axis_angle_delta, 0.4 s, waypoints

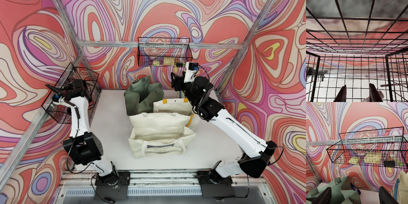R 398 -63 473, 95 30 1, 30 -94 -17, 67. L 303 537 278, 4 72 -69, 100 -3 2, 30. Camera -119 80 886, 63 -2 -78, -1 -100 1

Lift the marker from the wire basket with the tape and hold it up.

right position: 0.0 0.0 0.0; rotation: 0.63 -0.78 -0.01 0.1; gripper: 6.8
left position: -0.9 0.2 -0.4; rotation: 0.55 0.72 0.43 1.7
